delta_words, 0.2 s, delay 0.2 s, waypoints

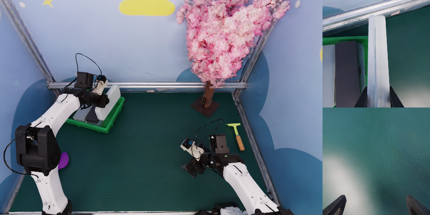R 137 790 367, -55 75 38, 56 0 83, 91. L -273 709 641, 23 77 59, 95 -4 -32, 26. Camera 891, 1 76 65, 100 -2 0

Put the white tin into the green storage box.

R near 1 tipaway 0 open 1 L left 12 down 3 away 5 tipaway 1 ccw 2 tipleft 3 close 11
